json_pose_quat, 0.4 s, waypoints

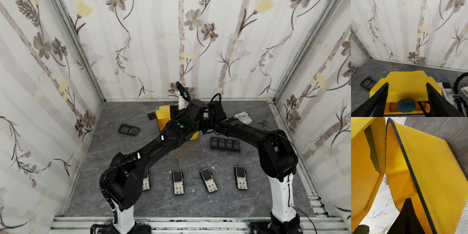R 483 18 125, 41 73 -55, -27 -48 -83, 0. L 472 64 291, 94 15 -31, 16 -99 -2, 72. Camera -100 94 904, 63 0 -78, -2 -100 -2
{"right": {"position": [0.483, 0.018, 0.125], "rotation": [0.458, -0.853, 0.221, -0.119], "gripper": 0.000}, "left": {"position": [0.472, 0.064, 0.291], "rotation": [0.054, -0.807, -0.057, -0.586], "gripper": 0.072}}

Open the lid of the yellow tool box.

{"right": {"position": [0.481, 0.019, 0.125], "rotation": [0.459, -0.853, 0.220, -0.116]}, "left": {"position": [0.422, 0.059, 0.273], "rotation": [0.056, -0.807, -0.071, -0.584]}}
